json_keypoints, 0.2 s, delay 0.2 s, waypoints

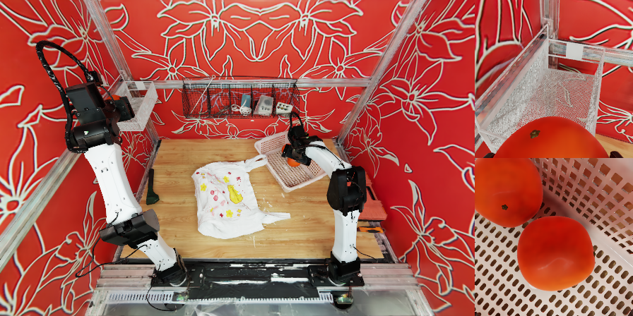R 511 -228 112, 45 -14 -88, -42 -91 -6, 92. L 426 481 499, 91 30 -28, 32 -95 1, 67. Camera -126 68 875, 64 1 -77, 0 -100 -1
{"right": {"points": [457.3, -210.4, 217.9, 534.1, -176.7, 115.4, 487.5, -278.7, 108.5]}, "left": {"points": [317.1, 444.0, 532.6, 440.2, 439.2, 499.1, 412.3, 521.9, 498.4]}}

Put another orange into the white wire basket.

{"right": {"points": [496.3, -220.7, 156.5, 576.3, -190.5, 55.3, 524.1, -289.7, 46.9]}, "left": {"points": [376.6, 508.5, 498.8, 495.8, 485.6, 470.7, 489.5, 552.7, 469.9]}}
